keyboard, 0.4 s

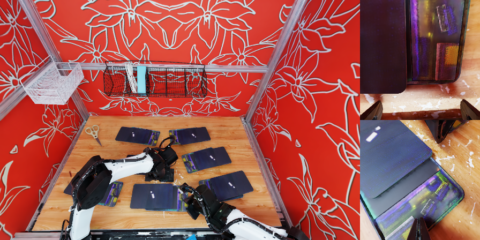R 53 840 287, -54 72 43, 63 0 77, 0. L -76 839 399, 3 99 17, 100 -3 -2, 96. Camera 860, 2 71 70, 100 -3 0

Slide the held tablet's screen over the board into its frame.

-
